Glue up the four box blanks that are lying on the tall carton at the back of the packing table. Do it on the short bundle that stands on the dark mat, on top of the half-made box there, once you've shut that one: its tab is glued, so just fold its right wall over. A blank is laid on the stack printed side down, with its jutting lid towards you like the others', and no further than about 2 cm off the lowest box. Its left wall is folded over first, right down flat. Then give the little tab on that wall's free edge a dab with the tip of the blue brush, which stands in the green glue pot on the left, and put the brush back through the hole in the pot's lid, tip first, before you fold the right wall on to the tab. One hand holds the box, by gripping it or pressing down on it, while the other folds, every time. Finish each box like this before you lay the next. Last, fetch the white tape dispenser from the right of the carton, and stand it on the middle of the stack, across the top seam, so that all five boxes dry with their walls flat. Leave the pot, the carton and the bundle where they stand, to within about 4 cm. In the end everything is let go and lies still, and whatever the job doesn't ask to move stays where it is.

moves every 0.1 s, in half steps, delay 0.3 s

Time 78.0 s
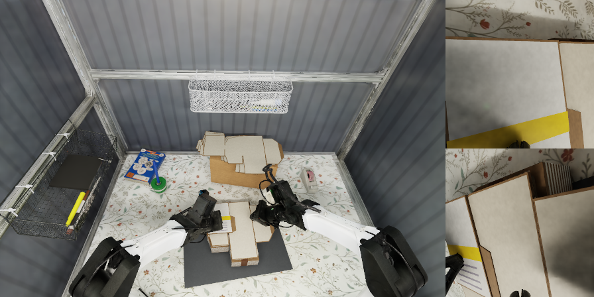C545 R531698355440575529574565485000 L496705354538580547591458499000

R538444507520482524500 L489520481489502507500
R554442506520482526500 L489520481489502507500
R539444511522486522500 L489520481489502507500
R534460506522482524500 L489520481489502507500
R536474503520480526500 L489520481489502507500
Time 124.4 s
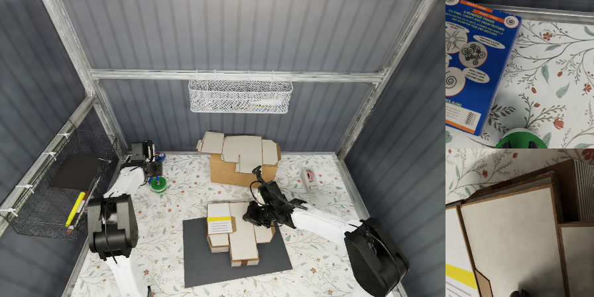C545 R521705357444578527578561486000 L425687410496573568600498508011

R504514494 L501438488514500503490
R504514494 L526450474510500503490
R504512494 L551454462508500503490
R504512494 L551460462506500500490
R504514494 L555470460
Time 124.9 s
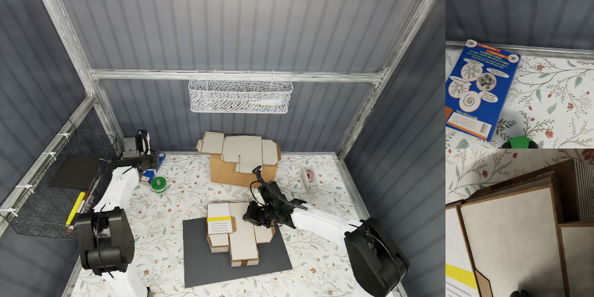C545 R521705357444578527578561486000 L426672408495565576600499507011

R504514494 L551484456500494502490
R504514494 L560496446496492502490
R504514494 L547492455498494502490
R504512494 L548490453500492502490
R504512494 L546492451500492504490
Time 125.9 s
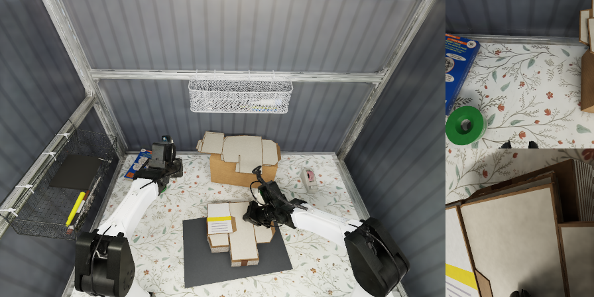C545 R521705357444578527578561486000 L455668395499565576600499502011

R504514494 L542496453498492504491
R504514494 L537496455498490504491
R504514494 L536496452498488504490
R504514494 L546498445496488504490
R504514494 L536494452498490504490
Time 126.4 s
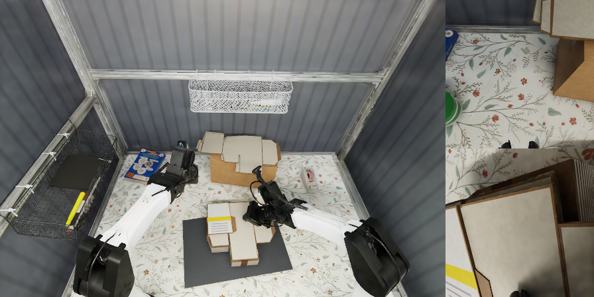C545 R521705357444578527578561486000 L467669388499567575600499502011

R504514494 L533490456498490504490
R504512494 L535486456500488504490
R504514494 L546484453502488504490
R504514494 L539484463502490504490
R504512494 L533490466500488504490
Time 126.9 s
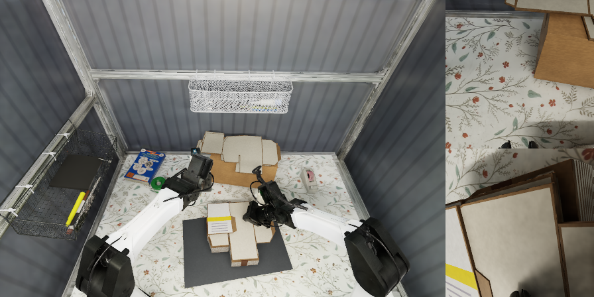C545 R521705357444578527578561486000 L479670379498570572600500503011

R504514494 L535496466498486506490
R504514494 L547500461497488508490
R504514494 L537502465497490508490
R504514494 L533506466497490508490
R504514494 L531508466500488506490
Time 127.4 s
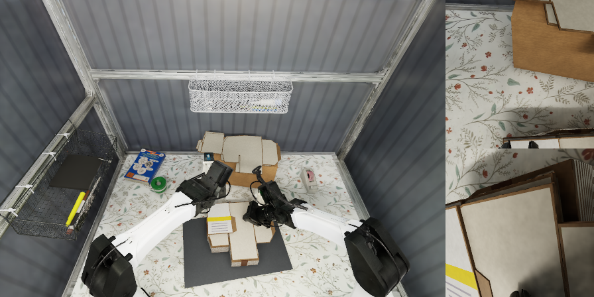C545 R521705357444578527578561486000 L494669372499570572600498503011

R504512494 L537508465500488506490
R504512494 L533508466499490508490
R504512494 L516514477502490506490
R504514494 L501518486504488506490
R504514494 L495522488506490506490
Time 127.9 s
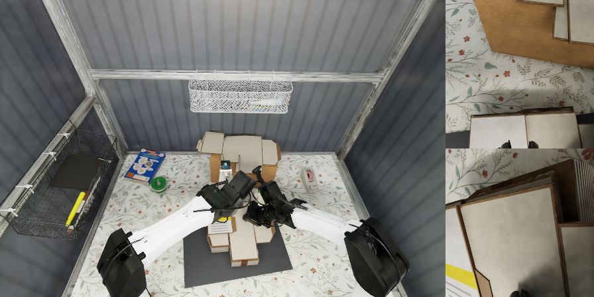C545 R521705357444578527578561486000 L506671364500572570600498502011

R504512494 L493526491505490508490
R504514494 L497528490503494508490
R504512494 L496522496504494506490
R504514494 L494520496506494506490
R504514494 L494520496506494506490
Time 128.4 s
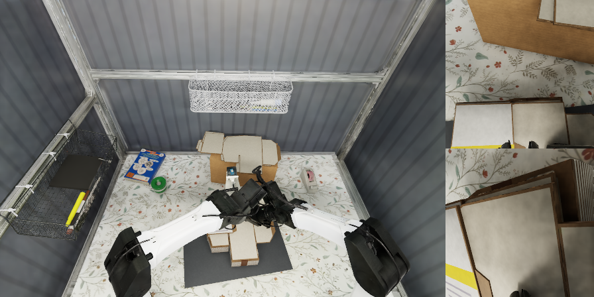C545 R521705357444578527578561486000 L510674361499571570600497505011

R504514494 L494522494505494508490
R504514494 L492518497505494508490
R504514494 L488514499503494508490
R504514494 L486510501503494508490
R504514494 L484506501503496510490
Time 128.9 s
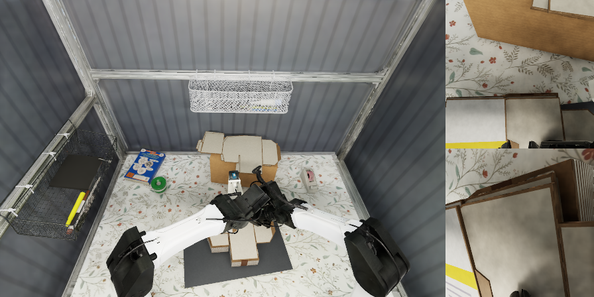C545 R521705357444578527578561486000 L512677360500571571600495505011

R504514494 L484506501503496510490
R504514494 L484508501503496510490
R504514494 L486508501503496510490
R504514494 L490508499501498508490
R504514494 L494504500
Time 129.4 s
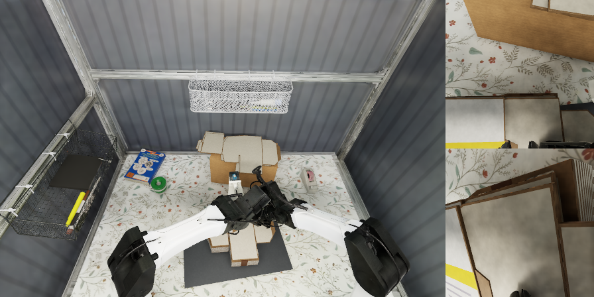C545 R521705357444578527578561486000 L511677360498570571600496506011

R504514494 L494500498
R504514494 L496500498
R504514494
R504514494
R504514494
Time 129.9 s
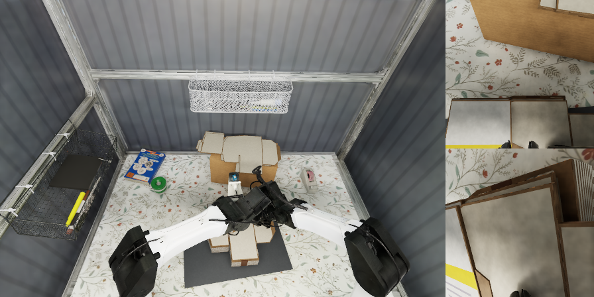C545 R521705357444578527578561486000 L510678360495569572600499507011

R504514494
R504514494
R504514494
R504514494 L504506498498500500490
R504514494 L508514497498500502490
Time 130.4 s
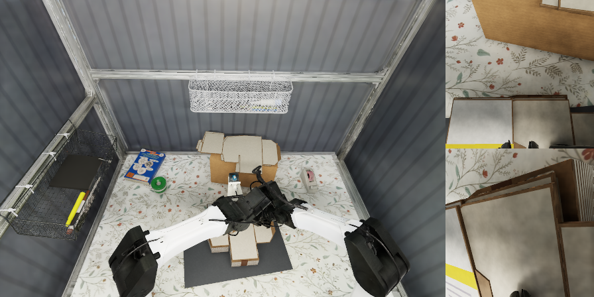C545 R521705357444578527578561486000 L510678360495569572600500507011

R504514494 L510518497496500504490
R504514494 L510518497
R504514494 L506516500
R504514494 L506512502498498502490
R504514494 L508514505
R504514494 L508520505498498504490
R504512494 L508520505
R504514494 L506520504
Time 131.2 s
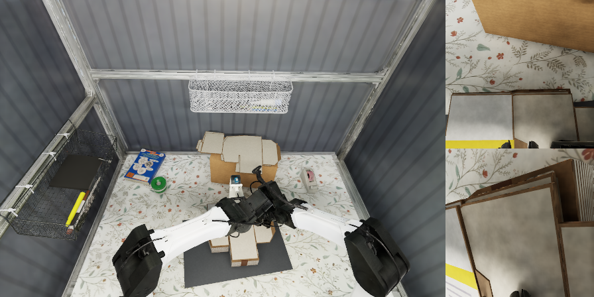C545 R521705357444578527578561486000 L510681359493570571600503507011

R504512494 L506520504
R504514494 L506520504
R504514494 L506520502
R504514494 L506520502
R504512494 L506520502
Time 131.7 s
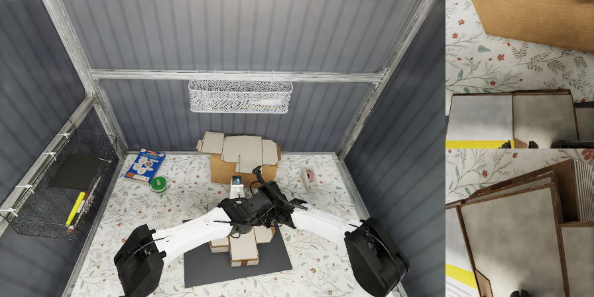C545 R521705357444578527578561486000 L511681359492570571600504507011

R504514494 L506520502
R504514494 L506520502
R504514494 L500484498501500490490
R504514494 L494448494505500482490
R504514494 L474426502510500477490
R505514492 L453402511514500473490
R505514492 L434416529514500479490
R505514492 L429440543511502487490
R504514494 L432470547508506495490
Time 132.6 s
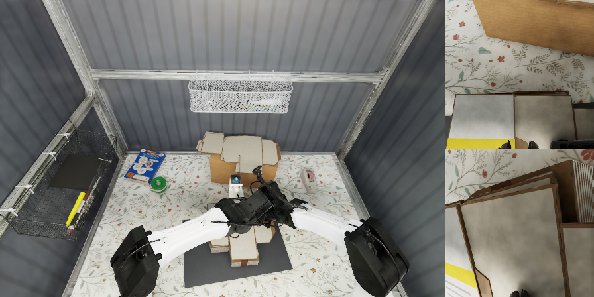C545 R521705357444578527578561486000 L508676359495568573600499508011

R504512494 L455484537504508496490
R504514494 L457478535506510494490
R504514494 L455466541509512493490
R504514494 L441464546511510493490
R505514492 L457462539513510493490
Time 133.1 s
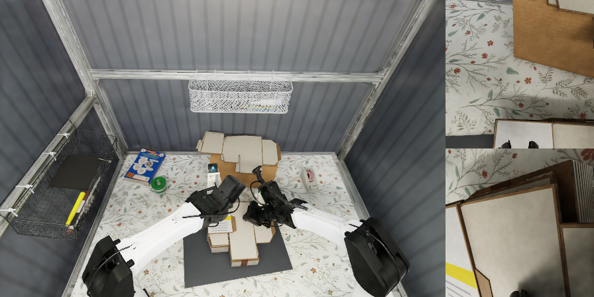C545 R521705357444578527578561486000 L492672367493567574599498511011

R504512494 L461464537513512493490
R505514492 L459466541512512495490
R504514494 L444464548512512495490
R504514494 L457462541512510495490
R504512494 L461460541515512493490
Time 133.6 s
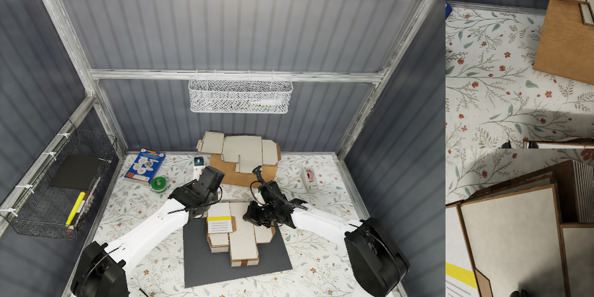C545 R521705357444578527578561486000 L479672374492567574599499511011

R504514494 L459458543514512495490
R504514494 L444458550516512495490
R504512494 L457458541516510495490
R504512494 L461460543516512495490
R504512494 L461462545516514497490
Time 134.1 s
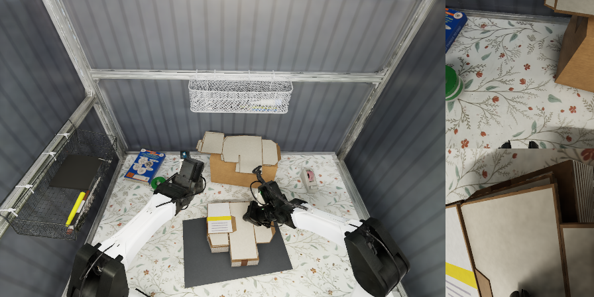C545 R521705357444578527578561486000 L465671382491566574599500512011

R504514494 L446462554516514497490
R504514494 L456464549516512497490
R504514494 L462464553516514497490
R504514494 L462456559518514499490
R504514494 L449448566520512499490
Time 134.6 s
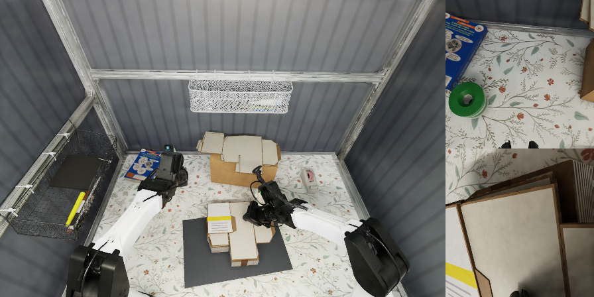C545 R521705357444578527578561486000 L451671388490566575599501513011

R504514494 L458446559522510500490
R504514494 L460450557522512500490
R504514494 L458456559522514500490
R504514494 L449456564522512500490
R504512494 L456456559520512499490
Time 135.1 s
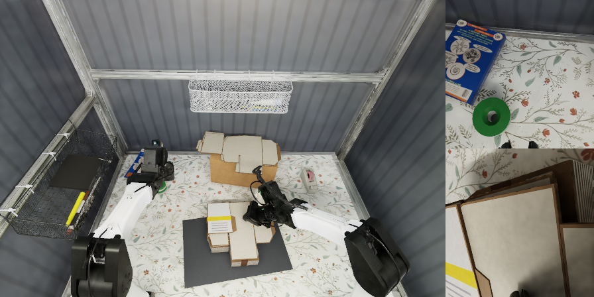C545 R521705357444578527578561486000 L440672394490565575599502512011

R504514494 L474462550520512499490
R505514492 L487466543522514500490
R504514494 L491472539520512499490
R504514494 L489474535520510499490
R504514494 L492478531518508499490
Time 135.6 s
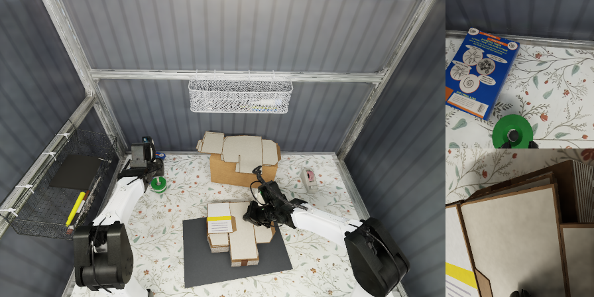C545 R521705357444578527578561486000 L430674401490565576599502511011

R504514494 L494478530518508499490
R504514494 L494480528516508499490
R504514494 L492484525514508499490
R504514494 L492486524514508499490
R504512494 L494482522514508499490
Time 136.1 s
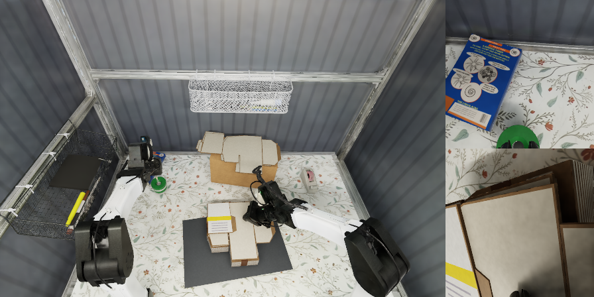C545 R521705357444578527578561486000 L427675404491563577599502510011

R504512494 L501478520514508499490
R504512494 L503476518514508499490
R504514494 L503476516514508499490
R504514494 L503476516514508499490
R504512494 L503476516512508499490
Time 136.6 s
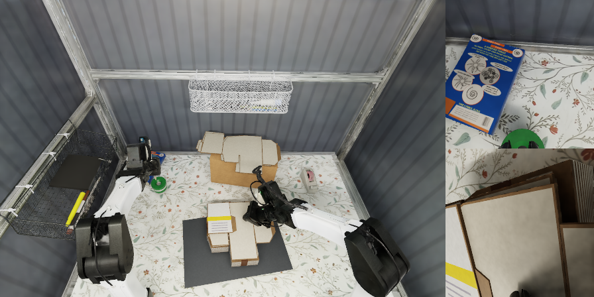C545 R521705357444578527578561486000 L426677405491563577599502510011

R504512494 L503476514512506499490
R504514494 L503482510508504499490
R504514494 L502486506506502500490
R504514494 L500492502
R505514492 L500494500
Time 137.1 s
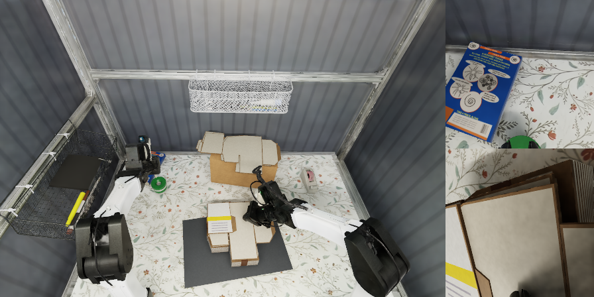C545 R521705357444578527578561486000 L426675406494559580600501507011

R504514494 L498496500
R504514494
R504512494 L498522502494500500490
R504512494 L498546504488500499490
R504514494 L498568506484500497490
R504514494 L499578508482500497490
R502514494 L500558504486500497490
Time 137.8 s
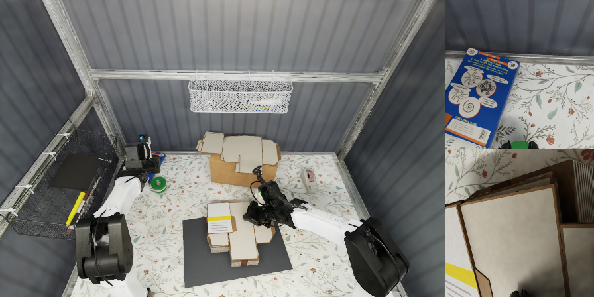C545 R521705357444578527578561486000 L426676407494559581600501507011

R504514494 L500546502488500499490
R504514494 L500540502490500499490
R504514494 L500540500490498499490
R504512494 L500534500492498499490
R504512494 L500528500494498500490
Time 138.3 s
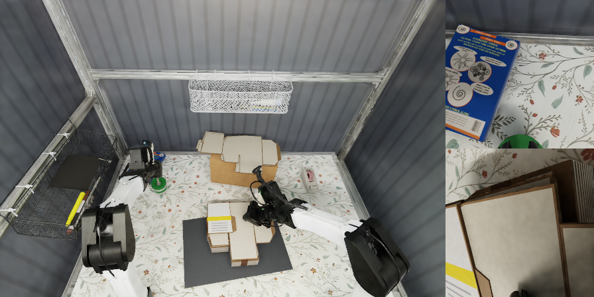C545 R521705357444578527578561486000 L426687408495566575600501506011

R504514494 L500526500494500500490
R504514494 L500530500492500499490
R504514494 L500532498492498499490
R504512494 L500530498492498499490
R504514494 L500528498492498499490
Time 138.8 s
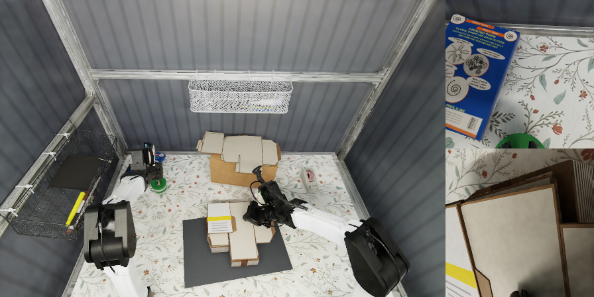C545 R521705357444578527578561486000 L426691408495568573600500506011

R504514494 L500526498494498500490
R504514494 L500520498
R504514494 L500514498
R504512494 L500512498
R504512494 L500512498
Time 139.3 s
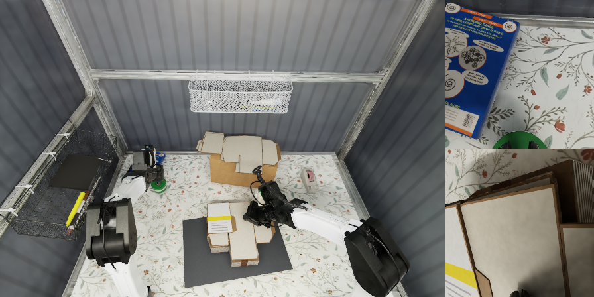C545 R521705357444578527578561486000 L426695408495570571600500506011

R504514494 L500512498
R504514494 L500512498
R504512494 L502510498
R504512494 L502506498
R504514494
R504514494
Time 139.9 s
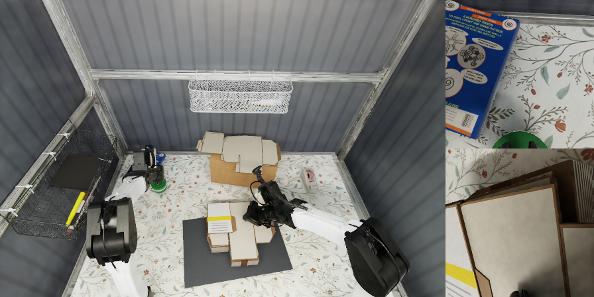C545 R521705357444578527578561486000 L426696408495571571600500506011

R504512494 L498502498498500500530
R504514494 L498502498498500500530
R504514494 L500502498498500500523
R504514494
R502512494
R504514494
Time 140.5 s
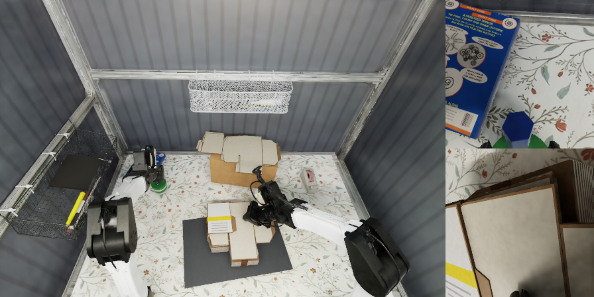C545 R521705357444578527578561486000 L426696408495571571600500506039

R504512494
R504514494 L502474472
R504514494 L504448446
R504514494 L525440430498502496500
R504514494 L546432425498502494500
R502512494 L555444436499504492500
R504514494 L571470437493504489500
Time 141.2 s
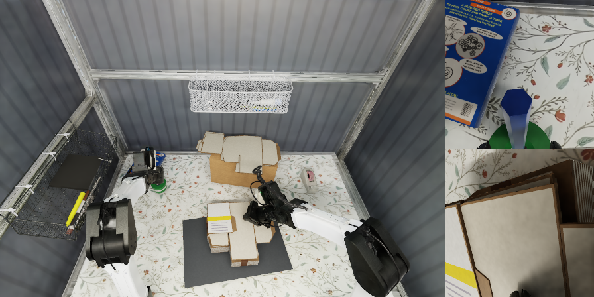C545 R521705357444578527578561486000 L427694403496573568600500507040

R504514494 L575490435489504487500
R504514494 L577492435487504485500
R504514494 L552490452493502489500
R504514494 L552486454495500490460
R504514494 L558488448493500487460
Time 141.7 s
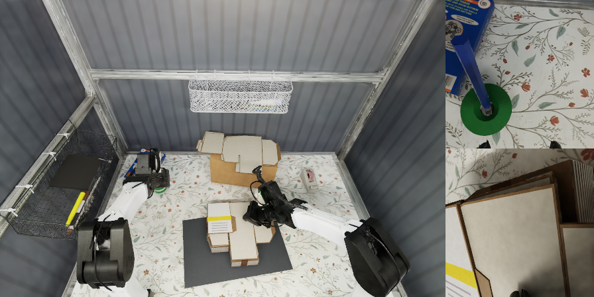C545 R521705357444578527578561486000 L440688392503576565600494503040

R504512494 L572490441491502485483
R504512494 L555486454495502490500
R504514494 L552488452495500490500
R502514494 L556492450493500487500
R502514494 L566496441491500487500
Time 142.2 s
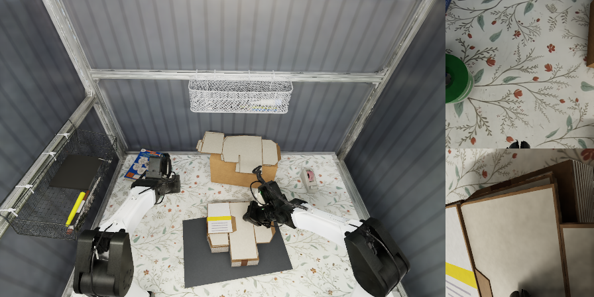C545 R521705357444578527578561486000 L453687385510579561599488500000

R504514494 L552492454495502490500
R504512494 L550492453493500489500
R504514494 L552492452493498487500
R504514494 L566494443491500487500
R502514494 L552494452495502490500
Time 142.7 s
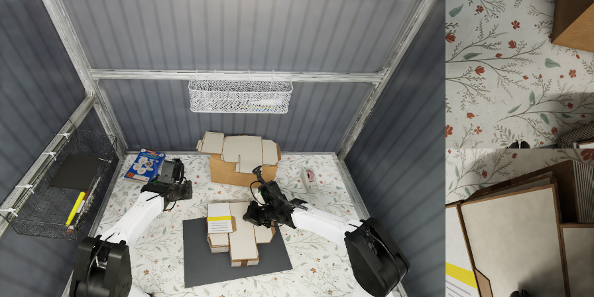C545 R521705357444578527578561486000 L464687377516581557598482499000

R502514494 L548494453495500490500
R504514494 L550494451493498487500
R504514494 L564494445491500487500
R504514494 L549492455493500489500
R504514494 L545498455493498489500
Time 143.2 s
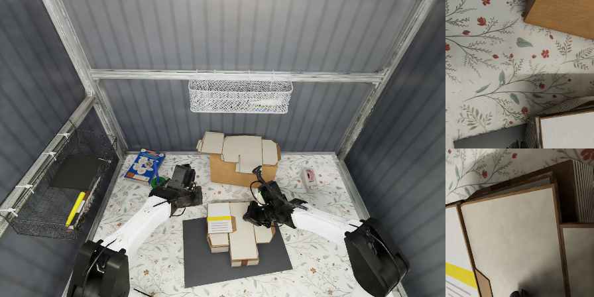C545 R521705357444578527578561486000 L476688369522582552597475498000

R504514494 L548502453493498487500
R504514494 L562506444491500485500
R504514494 L547500457495500488500
R504514494 L534516468495500488500
R504514494 L526534474495500486500
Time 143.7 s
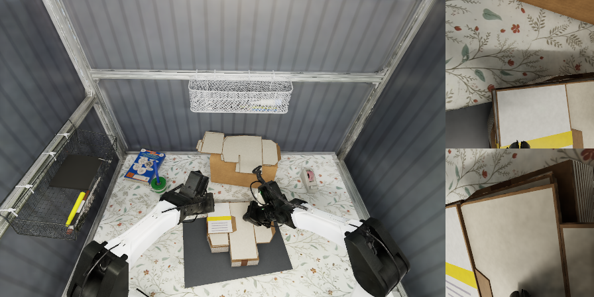C545 R521705357444578527578561486000 L489690360529584546595469497000

R504514494 L530546472495502486500
R504514494 L530534478497502486500
R502514494 L525526486501502486500
R502512494 L515524491503502490500
R504514494 L509526489503502492500
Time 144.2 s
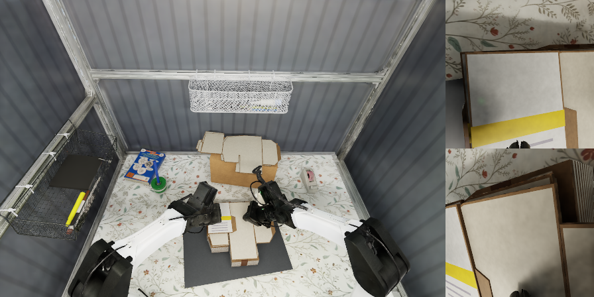C545 R521705357444578527578561486000 L494698354532585541594465499000

R504514494 L509516493502502494500
R504514494 L507512492502502494500
R502512494 L506510494502502494500
R502512494 L503514490502502496500
R504512494 L503514490
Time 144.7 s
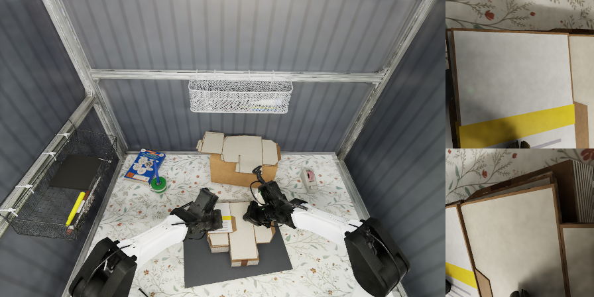C545 R521705357444578527578561486000 L495702353534584541593463499000

R504512494 L499518486
R504514494 L495524480
R504512494 L494524477
R504514494 L492524475494504502500
R504514494 L490524475492504503500
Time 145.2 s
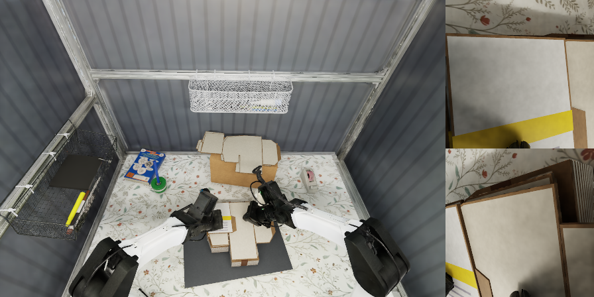C545 R521705357444578527578561486000 L496703354537582545592460498000

R502512494 L490524475492504503500
R502512494 L490524473490504505500
R504512494 L490524473490504505500
R504512494 L488522475490502505500
R504514494 L490520477490502505500
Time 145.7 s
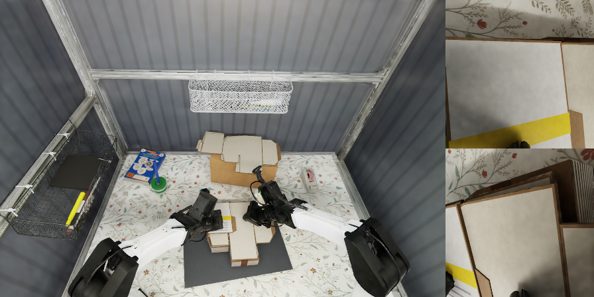C545 R521705357444578527578561486000 L496703354538580546591458497000

R504514494 L490520477490502505500
R504514494 L490520477490502505500
R504512494 L489520479490502505500
R504514494 L489520479490502505500
R504514494 L489520481491502507500
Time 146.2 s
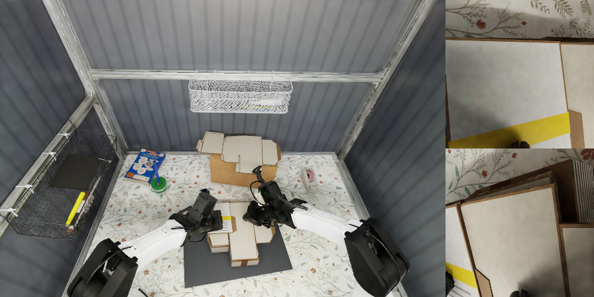C545 R521705357444578527578561486000 L496703354538580546591458497000

R504512494 L489520481491502507500
R493484514510502505500 L489520481491502507500
R482456533523502514500 L489520481491502507500
R501422520523498520500 L489520481491502507500
R520388505518496523500 L489520481491502507500
R544390501516494525500 L489520481491502507500
R550402500516492529500 L489520481491502507500
R555436492514488527500 L489520481491502507500
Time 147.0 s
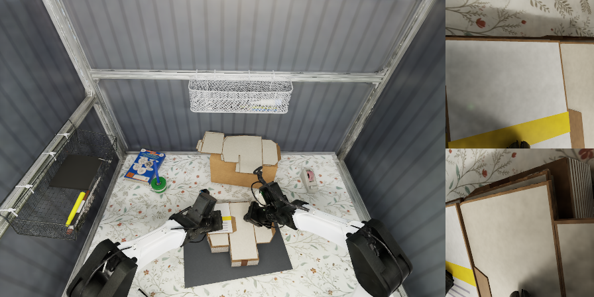C545 R525703356444578528578561486000 L496703353539580546591458497000

R533456492510486523500 L489520481491502507500
R531454494514484523500 L489520481491502507500
R534446498518484525500 L489520481491502507500
R552444498518486525500 L489520481491502507500
R534444504520486524500 L489520481491502507500
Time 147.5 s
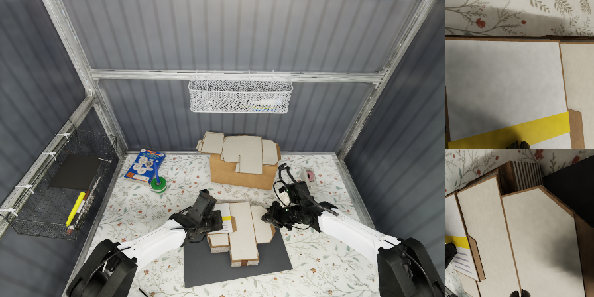C545 R539698352438574526573567484000 L496703353539580546591458497000

R530456502520484524500 L489520481491502507500
R534470496518482525500 L489520481491502507500
R546480495518482527500 L489520481491502507500
R530500504518484527500 L489520481491502507500
R503522510520480528500 L489520481491502507500
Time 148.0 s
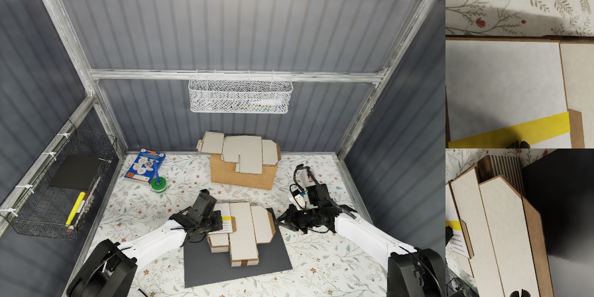C545 R553698348432570523568572484000 L496703353539580546591458497000

R485534517518482523500 L489520481491502507500
R478534526520484524500 L489520483491502507500
R479522539526488522500 L489520483491502507500
R479514545528490522500 L489520481491502507500
R481504545527492520500 L489520481491502507500
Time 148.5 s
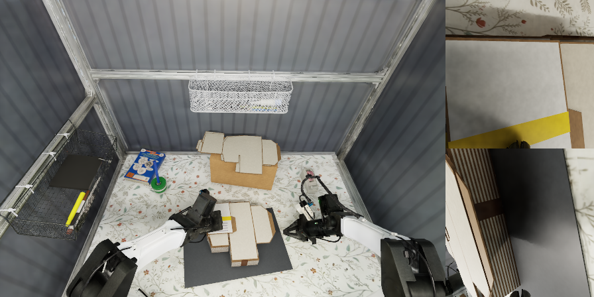C545 R558709342424564515561577482000 L496703353539580546591458497000

R475488544527494516500 L489520483491502507500
R469478544527496514500 L489520483491502507500
R463474539525496514500 L489520483491502507500
R467472536521496514500 L489520483491502507500
R467472536519498511500 L489520481491502507500
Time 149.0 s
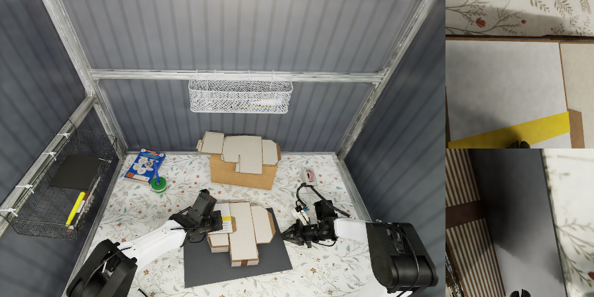C545 R557716343421560515558580486000 L496703353539580546591458497000

R467472534517498511500 L489520483491502507500
R466474532515498511500 L489520483491502507500
R466474532515498511500 L489520483491502507500
R469474534517500509500 L489520483491502507500
R474474532515500509500 L489520481491502507500
